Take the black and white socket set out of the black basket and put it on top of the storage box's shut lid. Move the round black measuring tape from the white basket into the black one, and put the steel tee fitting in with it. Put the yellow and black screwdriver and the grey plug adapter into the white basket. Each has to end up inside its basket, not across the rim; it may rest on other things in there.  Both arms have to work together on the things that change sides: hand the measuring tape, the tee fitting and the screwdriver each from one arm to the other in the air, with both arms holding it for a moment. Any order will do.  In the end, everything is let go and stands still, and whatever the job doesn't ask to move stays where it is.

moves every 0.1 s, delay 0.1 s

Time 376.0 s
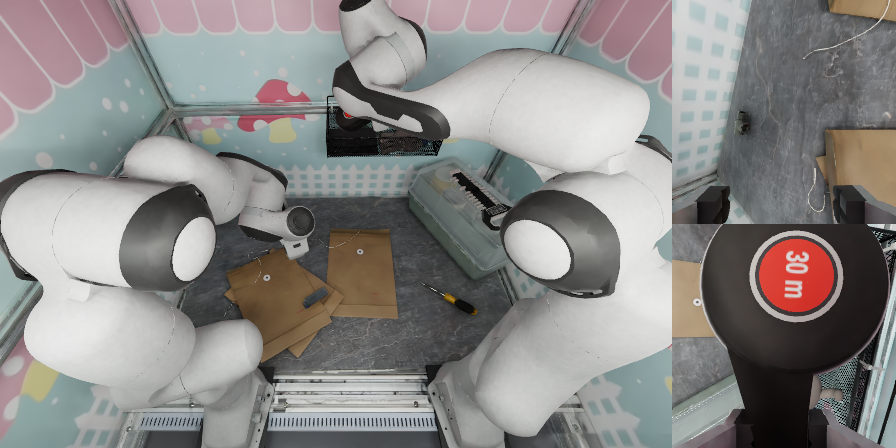C552 R530601423528589535497464593025e572563299 L455684389468579552531560426058e439561293

R501525546507506495490 L479515531485504491500
R500527542505504495490 L480514535486504492500
R499528538504503496490 L481514539487504493500
R499527533504503497490 L482512544489503495500
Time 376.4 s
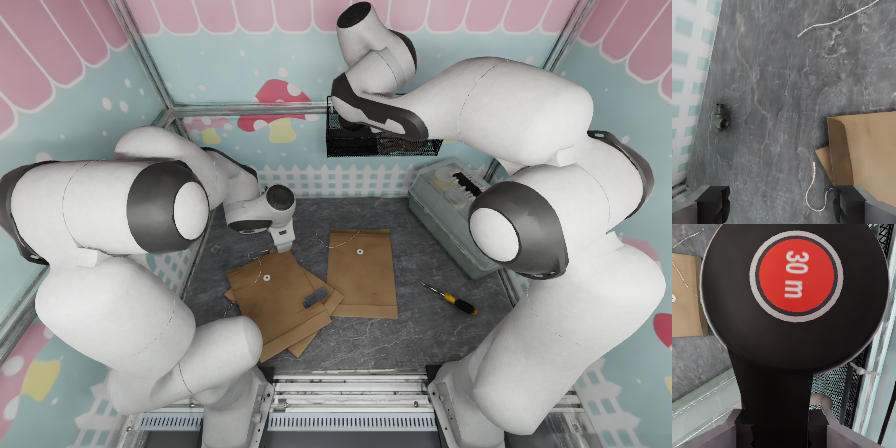C552 R532608433532587537499462592025e567566306 L446689396474589537533544417058e433564303

R499527530504503498490 L483511548491503497500
R499527526503503498490 L483510551491502499500
R498520521503503499490 L490506540494502500500
R498519518503503499490 L491505542495501501494
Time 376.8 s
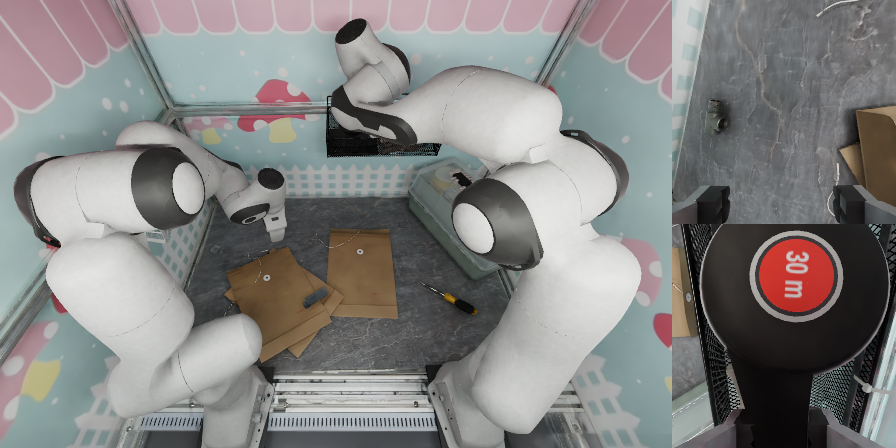C552 R532615439533587537498461592025e564569310 L440693407476593528533535412058e427568313

R498518516503503500490 L491505543495501501494
R498520515503503500490 L488504548494501502500
R499517513502503500490 L493501540496501501500
R499520513502503500490 L493502541496501501500e496518526
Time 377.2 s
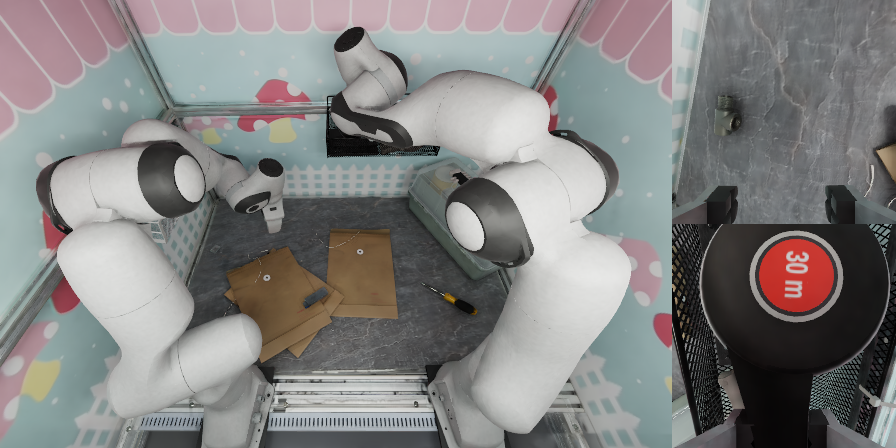C552 R532619441534586538498461592025e563570311 L435696417473594522532531411049e423573322

R499520512502502500490 L494502539496502501500
R499520512502502500490 L494501539496502502500
R500520510502502500490 L495500537496502502500
R500518509502503500490 L497499531497501501500
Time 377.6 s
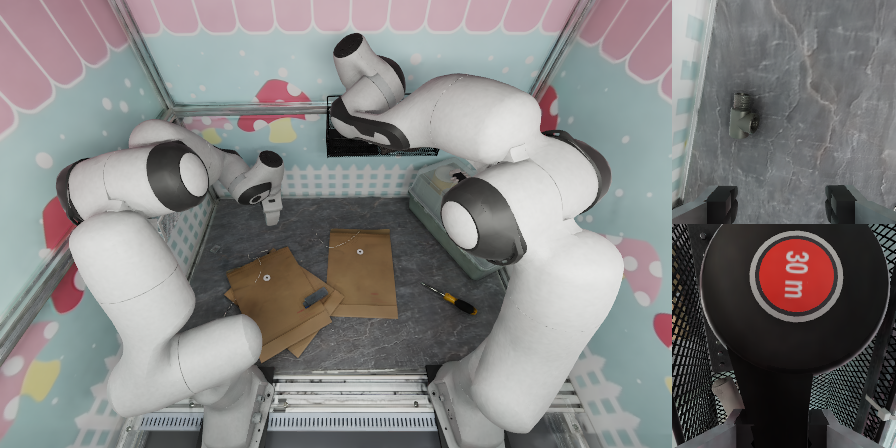C552 R532622442534586538498461592025e562571313 L432698426471594518532527409049e421578328

R500515508502503501490 L498498527498501501500
R500512507502502501490 L499496524498501501500
R500510507502502501490 L499495521
R500510507502502501490 L500493520
